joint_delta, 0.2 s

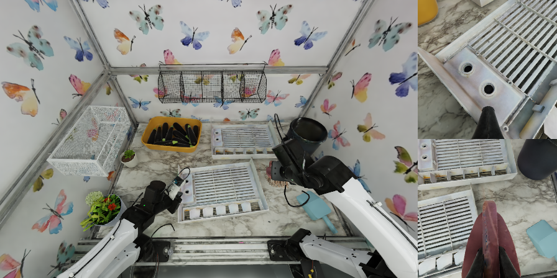R joints 32 65 76 -75 23 33, 239 -232 257, 55 -11 -83, -12 -99 5, 17. L joints -24 45 16 -15 11 11, 213 175 71, 56 -46 -69, -63 -77 0, 0. Camera -53 42 802, 63 0 -77, -1 -100 0

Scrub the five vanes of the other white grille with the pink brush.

R392518545558434388483 L501501499484495499500
